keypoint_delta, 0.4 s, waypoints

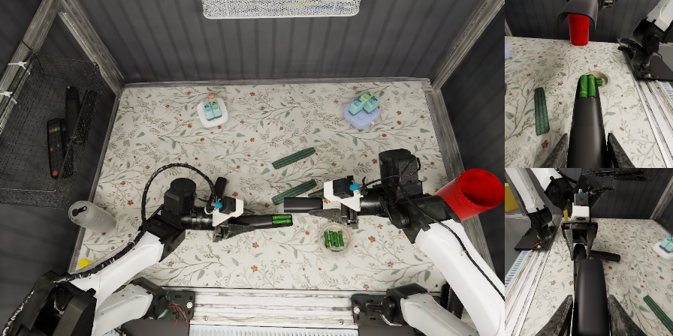R 98 640 209, -95 31 7, 6 -5 100, 32. L -54 730 197, 95 30 2, 3 -3 -100, 34. Camera 868, -6 90 43, 100 6 0

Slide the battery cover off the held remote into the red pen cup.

R529486473518524588526532520 L540499482486513611474511541
